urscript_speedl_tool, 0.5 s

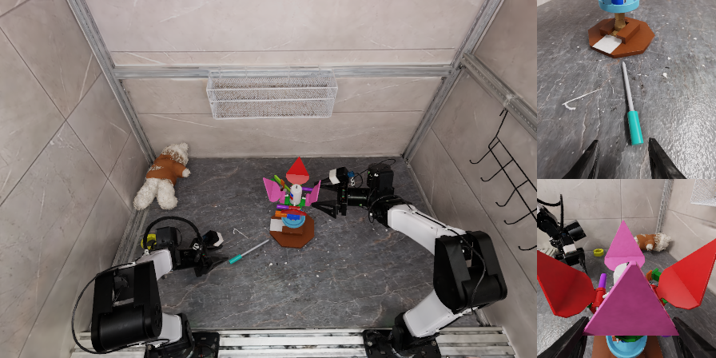R 151 667 495, -96 19 21, 21 -2 98, 75. L -156 831 376, 78 51 37, 43 1 -90, 44. Camera 897, 0 77 64, 100 0 0

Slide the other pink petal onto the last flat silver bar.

speedl(in_tool([0.000, -0.001, 0.000, -0.01, 0.02, 0.00]), a=5) # right
rq_move(89) # right
speedl(in_tool([-0.015, -0.002, 0.005, 0.02, -0.02, 0.00]), a=5) # left
rq_move(134) # left
